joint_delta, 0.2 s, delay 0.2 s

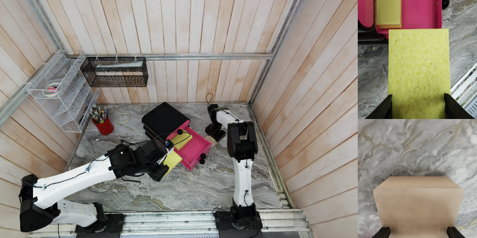R joints 7 130 99 -57 4 55, 437 -265 13, 4 -5 -100, -75 -66 0, 58. L joints -62 78 72 -57 -8 -15, 177 27 208, 34 -33 -88, -70 -71 0, 63. Camera -123 -49 880, 64 0 -77, -2 -100 -1

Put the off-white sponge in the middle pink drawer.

R502471648322501492496 L500500500500500500496
